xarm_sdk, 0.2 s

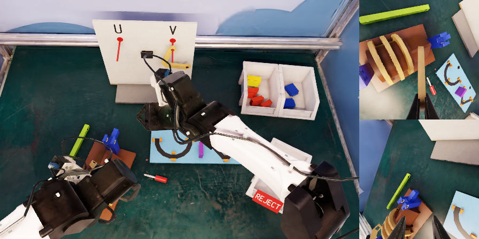R 380 54 178, 39 62 -68, 32 -78 -53, 33. L 213 152 159, 55 3 -83, 69 -58 43, 8. Camera -2 -3 859, 48 -4 -88, -2 -100 3
right.set_servo_cartesian([379.6, 53.7, 178.3, -142.1, -30.2, 0.9])
right.set_gripper_position(293)
left.set_servo_cartesian([212.7, 151.6, 159.4, 152.4, -20.1, 60.1])
left.set_gripper_position(71)

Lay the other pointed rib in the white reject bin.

right.set_servo_cartesian([348.7, 64.0, 178.4, -139.7, -18.9, 11.0])
right.set_gripper_position(301)
left.set_servo_cartesian([236.7, 123.4, 155.8, 135.3, -27.9, 64.2])
left.set_gripper_position(0)
